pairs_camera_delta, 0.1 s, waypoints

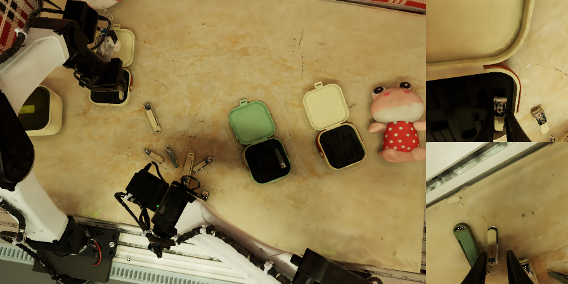R -62 153 705, 0 18 98, -82 -56 10, 22. L -245 -145 760, 25 22 94, 97 0 -25, 11. Camera 750, 0 -18 -98

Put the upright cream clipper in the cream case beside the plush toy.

R: position x=+3 y=+3 z=+10 rotation rx=-0.3 ry=+0.9 rz=+0.7 grip=+1 | L: position x=+0 y=+1 z=+6 rotation rx=+0.9 ry=+0.2 rz=+0.5 grip=-11
